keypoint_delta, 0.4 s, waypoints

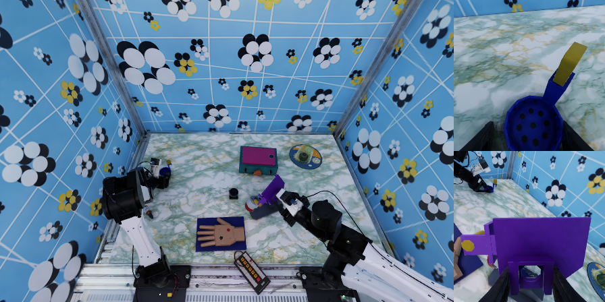R 185 667 335, -57 30 76, 68 -35 65, 44. L -326 868 570, 19 51 84, 98 -1 -22, 69. Camera 883, 0 77 64, 100 0 0

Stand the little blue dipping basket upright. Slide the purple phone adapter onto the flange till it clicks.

R490488501475451487456442479 L500496501505498501497496504
